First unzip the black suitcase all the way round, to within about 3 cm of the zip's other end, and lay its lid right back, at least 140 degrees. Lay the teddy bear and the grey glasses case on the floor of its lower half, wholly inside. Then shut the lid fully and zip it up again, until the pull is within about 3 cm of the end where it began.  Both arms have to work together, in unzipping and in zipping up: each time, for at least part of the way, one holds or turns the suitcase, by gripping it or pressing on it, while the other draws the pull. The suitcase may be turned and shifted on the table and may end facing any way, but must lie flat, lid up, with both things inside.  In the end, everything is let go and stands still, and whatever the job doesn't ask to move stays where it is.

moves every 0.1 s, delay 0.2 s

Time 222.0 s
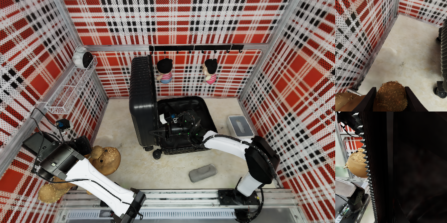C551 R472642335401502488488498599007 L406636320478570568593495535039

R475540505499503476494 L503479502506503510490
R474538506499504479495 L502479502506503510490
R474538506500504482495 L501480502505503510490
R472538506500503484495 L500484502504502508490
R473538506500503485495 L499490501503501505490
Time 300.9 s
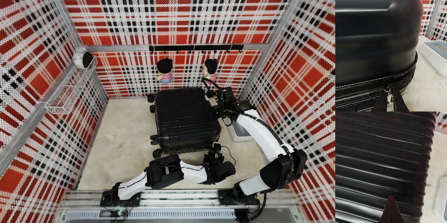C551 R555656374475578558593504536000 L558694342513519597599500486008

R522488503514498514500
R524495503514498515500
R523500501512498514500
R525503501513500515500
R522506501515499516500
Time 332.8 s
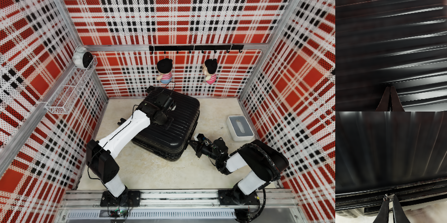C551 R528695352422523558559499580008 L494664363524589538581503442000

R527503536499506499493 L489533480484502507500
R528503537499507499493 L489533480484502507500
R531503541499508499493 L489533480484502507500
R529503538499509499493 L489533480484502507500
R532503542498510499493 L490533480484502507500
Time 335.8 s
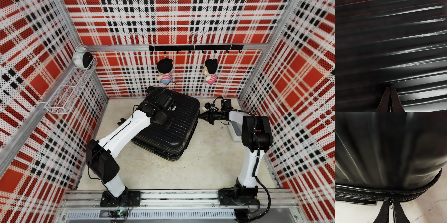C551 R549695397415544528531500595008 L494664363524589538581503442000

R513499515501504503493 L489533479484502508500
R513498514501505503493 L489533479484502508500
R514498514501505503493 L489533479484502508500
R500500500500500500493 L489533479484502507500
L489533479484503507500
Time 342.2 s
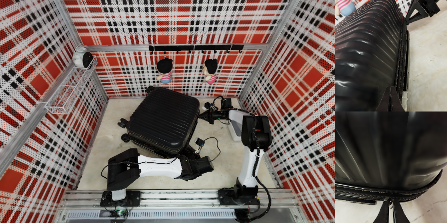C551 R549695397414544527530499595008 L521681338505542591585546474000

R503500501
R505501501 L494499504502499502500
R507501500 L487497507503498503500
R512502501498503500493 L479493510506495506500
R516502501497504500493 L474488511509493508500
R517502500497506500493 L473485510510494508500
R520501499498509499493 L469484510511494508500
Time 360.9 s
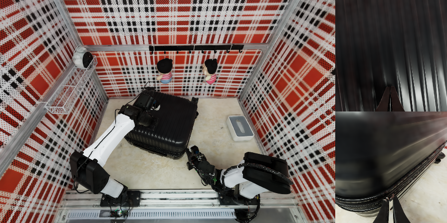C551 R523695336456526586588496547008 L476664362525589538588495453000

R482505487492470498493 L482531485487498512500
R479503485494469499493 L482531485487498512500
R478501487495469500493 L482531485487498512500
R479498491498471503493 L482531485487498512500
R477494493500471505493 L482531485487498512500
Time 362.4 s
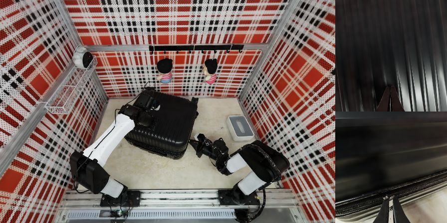C551 R529695352424523561562496578008 L476664362525589538588495453000

R503503521497493502493 L482531485487498512500
R505504523497494501493 L482531485487498512500
R508503527497495501493 L482531485487498512500
R507503523497496501493 L482531485487498512500
R509503528497497502493 L482531485487498512500
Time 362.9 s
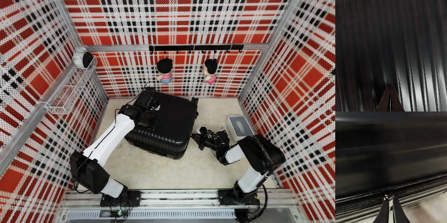C551 R533695363421523557558497581008 L476664362525589538588495453000

R511504532498498502493 L482531485487498512500
R509504528498498502493 L482530485487498512500
R510505530497499502493 L482531485487498512500
R512506531497499502493 L482531485487498512500
R514508537495500500493 L482531485487498512500
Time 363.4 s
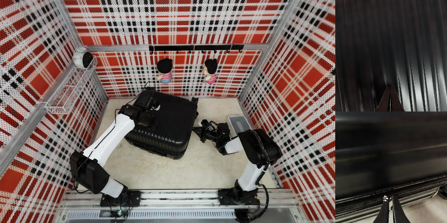C551 R537695373421524556557498582008 L476664362525589538588495453000

R516510538494501498493 L482531485487498512500
R514510531493500496493 L482531485487498512500
R513511526492499495493 L482531485487498512500
R510510519492496495493 L482531485487498512500
R508509516493494496493 L482531485487498512500
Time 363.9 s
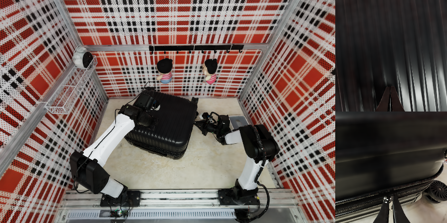C551 R541695386422530555557498582008 L476664362525589538588495453000

R505509513493491498493 L482531485487498512500
R503508511493489499493 L482531485487498512500
R500508510494487500493 L482531485487498512500
R498507508494486500493 L482531485487498512500
R496507505495484502493 L482531485487498512500
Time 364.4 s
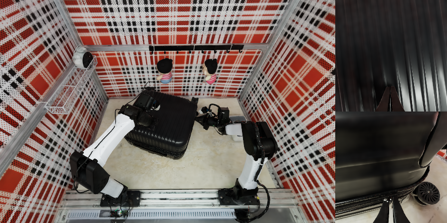C551 R544695394421539548552498586008 L476664362525589538588495453000

R494507503495483503493 L482531485487498512500
R491506500496482505493 L482531485487498512500
R490507498497481507493 L482531485487498512500
R488507497497481508493 L482531485487498512500
R487507497498482509493 L482531485487498512500
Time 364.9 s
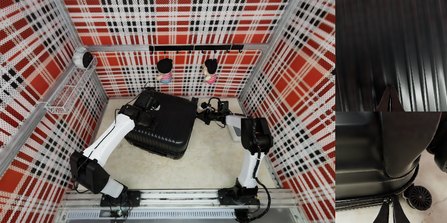C551 R545695400418544537541499591008 L476664362525589538588495453000

R488507499498485509493 L482531485487498512500
R490505501498489508493 L482531485487498512500
R491505503499492508493 L482531485487498512500
R492504505499493508493 L482531485487498512500
R492503507499494508493 L482531485487498512500
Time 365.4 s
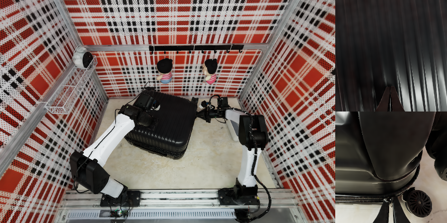C551 R545695401414544527529499596008 L476664362525589538588495453000

R491503505499494508493 L482531485487498512500
R491503503499495508493 L482531485487498512500
R491503502499496508493 L482531485487498512500
R492503501499496508493 L482531485487498512500
R500500500500500500493 L482531485487498512500
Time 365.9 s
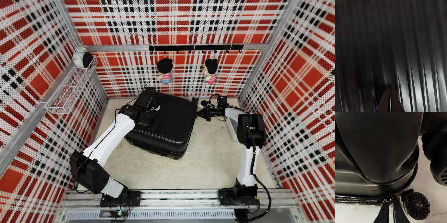C551 R545695402414544525527499596008 L476664362525589538588495453000

L482531485487498512500
L482531485487498512500
L482531485487498512500
L482531485487498512500
L482530485487498512500
L482531485487498512500
L482531485487498512500
L482531485487498512500
L482531485487498512500
L482531485487498512500
L482531485487498512500
R499500496499498501493 L485524488491499510500
R498500492499496501493 L488518491495501508500
R498499488498494501493 L490511493500502505500
R497499484497493502493 L493505496504503503500
R498498487499492503493 L494494499509504501500
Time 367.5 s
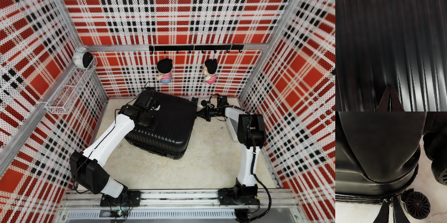C551 R545695401414545523526499597008 L476664362526588539588495453000

R498496489501492504493 L495484501513504499500
R498497491501495506493 L500476502517500498500
R498497493500499508493 L506467506521496497500
R498497495500500509493 L520464507523492499500
R498497496500500508493 L527465506522487501500
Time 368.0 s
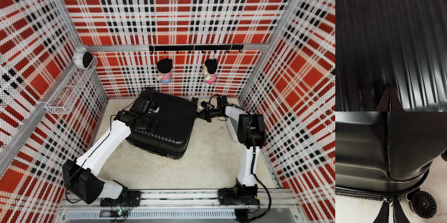C551 R545695398414546519521499598008 L476663358530585544586496449000

R499497499499500507493 L522472508518486502500
R499497499499500506493 L520474510517484503500
R499498499499500506493 L521473512518483503500
R499498499499500506493 L528473510519484503500
R499498499499500506493 L520478510516487502500
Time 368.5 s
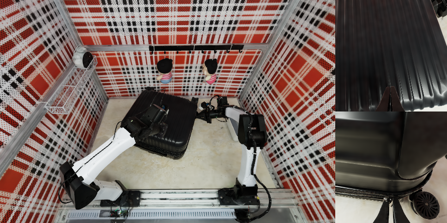C551 R545695397413545519521498598008 L490656352526577558588506452000

R499498499499500506493 L518480511515486502500
R499498499498500506493 L521481510516486502500
R499498499499500506493 L531482506517487503500
R499498499499500506493 L524485504514490503500
R499497499499500506493 L520488506514488503500
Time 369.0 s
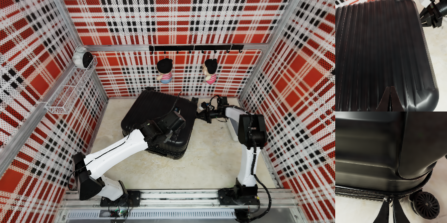C551 R545695397413545519521498598008 L504654348520572567589514457000

R499498499498500506493 L521489505515487503500
R499498499498500506493 L529491502516487504500
R499498499499500506493 L523492502514490504500
R499497499499500506493 L520496504514489504500
R499498499499500506493 L519498505515488504500
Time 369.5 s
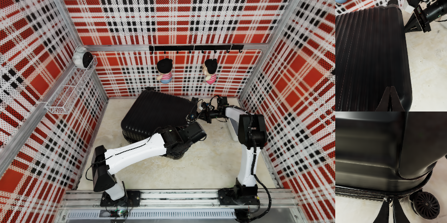C551 R545695397413545519521499598008 L518657342514567573590522462000

R499498499498500506493 L527501503516487504500
R499498499498500506493 L520501503514489504500
R499498499498500506493 L514508504513489505500
R499497500499500506493 L509512507514488505500
R499497500499500506493 L514517508515488505500
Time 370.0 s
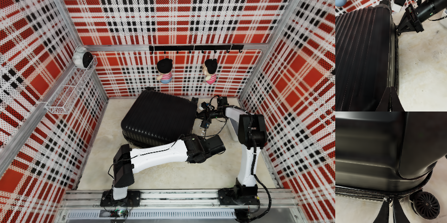C551 R545695397413544519521499598008 L528663339505563578590530470000

R499498500499500506493 L512526508513490506500
R499498499499500506493 L507526508512491506500
R499498499498500506493 L502519510512492505500
R499498499498500506493 L500510512512493503500
R499498499498500506493 L497506512511495503500
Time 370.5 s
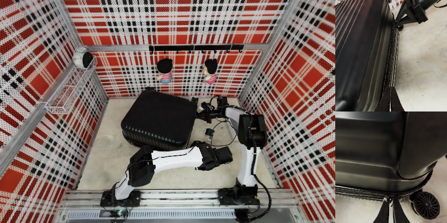C551 R545695397412544519521499598008 L533677339493559581591538480000

R499497500499500506493 L495504512510497503500
R499497500499500506493 L494504512510497504500
R499498500499500506493 L494503512509498504500
R499498499499500505493 L494497513509498503500
R499498499498500505493 L492496513509498503500
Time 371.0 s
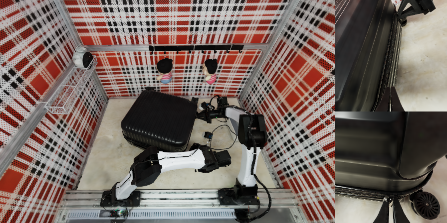C551 R545695397412544519521499598008 L532682339490558581590540482000

R499498499498500505493 L490493512509498504500
R499498500499500505493 L489490513509498503500
R499497500499500506493 L488486514509498503500
R499497500499500505493 L490484514509498502500
R499497500499500505493 L493480514509499501500
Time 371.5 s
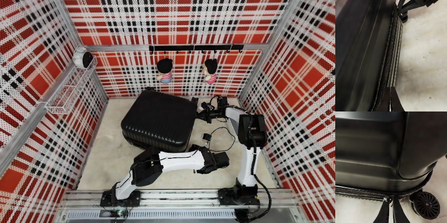C551 R545695397412544519521499598008 L530687339488558581589542482000

R499497500499500505493 L495478513510499500500
R499497500499500505493 L495478512510499500500
R499497500499500506493 L495478512510499500500
R499497500499500505493 L495478512509499501500
R499497500499500505493 L496479511509499501500
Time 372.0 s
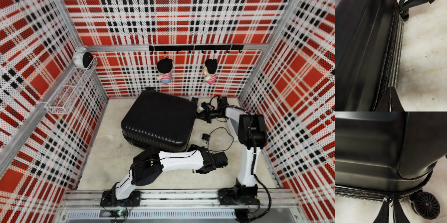C551 R545695397412544519521499598008 L529687340488557581589543483000

R499497500499500505493 L497484509507499501500
R499497500499500505493 L499490505505499500500
R499497500499500505493 L500494503503500500500
R499497500499500506493 L501497501
R499497500499500505493 L501498500
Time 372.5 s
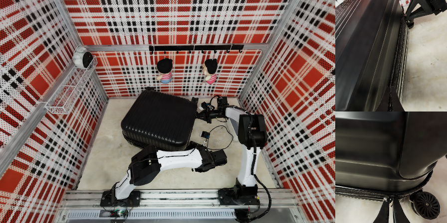C551 R545695397412544519521499598008 L528682342487551585588545487000

R499497500499500505493
R499497500499500505493
R499497500499500505493
R501498501499500505493 L494499502500500501500
R503498501499501505493 L487497505501499503500
R509499503499502504493 L479494508503498507500
R515500504499503503493 L474493510505497511500
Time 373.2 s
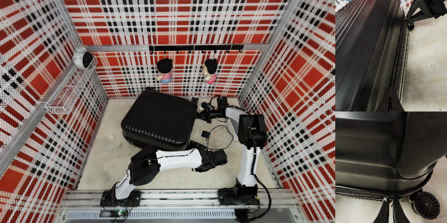C551 R545695397412544519521499598008 L527680343487550586588545487000

R521499508500505503493 L476493510506497512500
R526499512501508503493 L476493510506497514500
R528498509502511504493 L472492508507499514500
R529496506503514505493 L468492506507500513500
R531497502502517504493 L463490504508501514500
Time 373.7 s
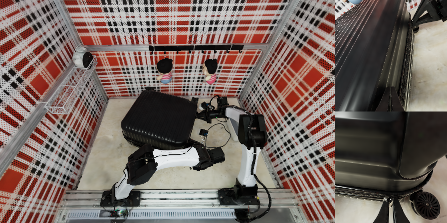C551 R544695397412544520521499598008 L525679344486548587588546489000

R534497502502518503493 L457489502508501517500
R536497503502520502493 L452488503508501520500
R537498503502521501493 L448488504509500521500
R538498502501523500493 L446488504509500521500
R539499501500525499493 L445488505509500520500
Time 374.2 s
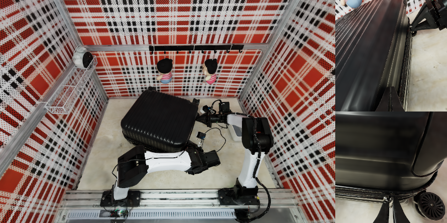C551 R545695390412539528530498595008 L522678341496546589589542482000

R537500500500526499493 L445487506511500519500
R536500499499526498493 L446487508512499518500
R533501498499526498493 L447486510515499516500
R530502497498525498493 L449486511516498514500
R527503496498525498493 L448486511519498512500
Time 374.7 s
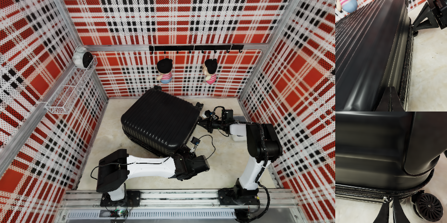C551 R546695382417538540543499590008 L515678335509544589585543470000

R525504495497524498493 L447486512520496510500
R523504494497523499493 L446487512520495509500
R522505493497523499493 L446489512520493508500
R520505492498522500493 L445492513518491508500
R519506491498522500493 L444495513516489508500
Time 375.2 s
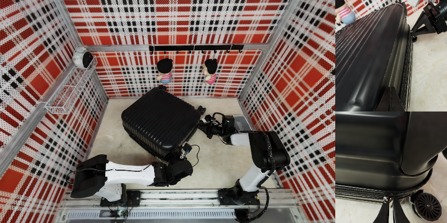C551 R545695375423539551555498583008 L507677332527535590580544459000

R518506491498522501493 L444500513513488509500
R516507490498521502493 L445503513511488510500
R515508489499521502493 L445505514508488510500
R514509488499521503493 L445507515506489511500
R514510486499521503493 L446508516505489511500
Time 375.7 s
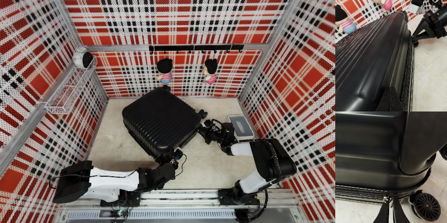C551 R544695368430536562566497575008 L500676329539527588575545453000

R514512485498520502493 L447509516505489511500
R514514483497520501493 L448509517505489511500
R514515482497520501493 L449510517505489511500
R514517481496520499493 L450509517505490511500
R515520479495520498493 L452509518504491510500
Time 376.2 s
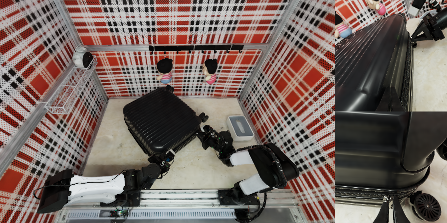C551 R541695361439531572575497565008 L493676327551526582569545443000

R515523477494520497493 L454507518504492509500
R515524476493520495493 L456506518504493509500
R516526475493520494493 L458503518505494508500
R516528474492519493493 L460500518506495507500
R516528474492517492493 L462496519508495505500
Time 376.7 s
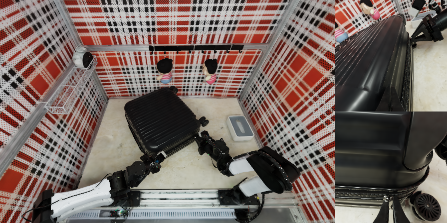C551 R537695354450529581584496554008 L484676326561525575560547435000

R515529474492516491493 L465493519509496504500
R515528475492514490493 L468490520510495504500
R515528477492513490493 L471486520511496504500
R515527478492513490493 L473485520512496505500
R514526479493512489493 L473484519513497505500
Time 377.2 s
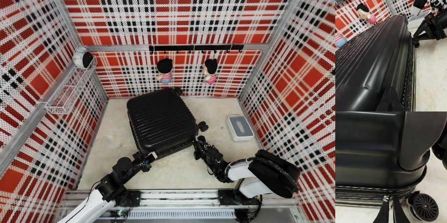C551 R534695348461530587591495542008 L476676327569523569552550431000

R512525479493511490493 L473485519513498507500
R511523480494510490493 L474486519513499508500
R509522480495510490493 L474489518512500510500
R508522480496509490493 L475491518511501512500
R505521479496509490493 L474494519510502513500
